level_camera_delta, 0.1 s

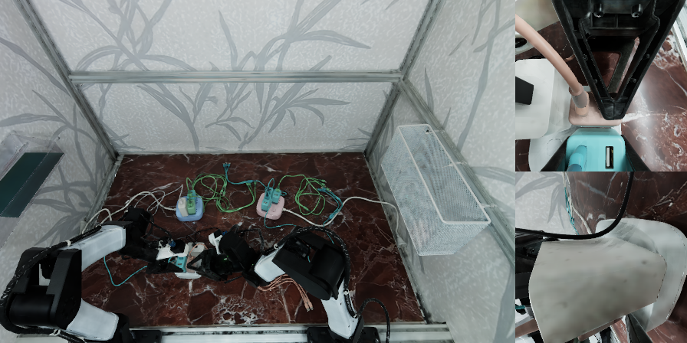R -195 842 309, -91 41 2, 41 91 -2, 47. L -244 840 324, 69 72 -4, -3 -3 -100, 41. Camera 902, 0 77 64, 100 0 0

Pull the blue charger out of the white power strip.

R516525492494501490499 L500476503501500500486
